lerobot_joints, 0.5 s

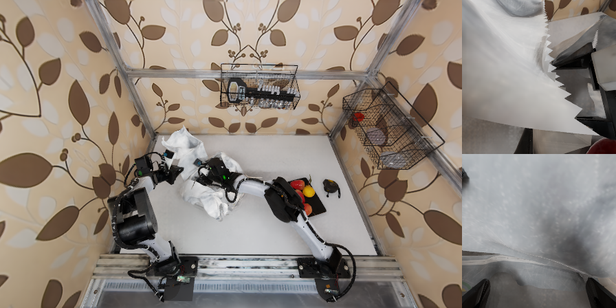R joints 51 144 109 7 2 -18, 428 223 64, 58 67 -47, 82 -51 28, 93. L joints 22 94 52 -8 52 33, 395 316 121, 65 -59 -48, -60 -79 17, 5. Camera -122 69 890, 62 0 -78, 1 -100 0
{"right_j1.pos": 51.3, "right_j2.pos": 144.4, "right_j3.pos": 108.7, "right_j4.pos": 7.5, "right_j5.pos": 1.7, "right_j6.pos": -17.7, "right_grip.pos": 100, "left_j1.pos": 21.6, "left_j2.pos": 94.2, "left_j3.pos": 51.7, "left_j4.pos": -8.2, "left_j5.pos": 52.0, "left_j6.pos": 33.3, "left_grip.pos": 5}

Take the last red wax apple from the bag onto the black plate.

{"right_j1.pos": 51.2, "right_j2.pos": 144.3, "right_j3.pos": 108.7, "right_j4.pos": 8.1, "right_j5.pos": 1.4, "right_j6.pos": -17.6, "right_grip.pos": 100, "left_j1.pos": 21.8, "left_j2.pos": 94.0, "left_j3.pos": 51.9, "left_j4.pos": -7.5, "left_j5.pos": 52.8, "left_j6.pos": 33.6, "left_grip.pos": 0}
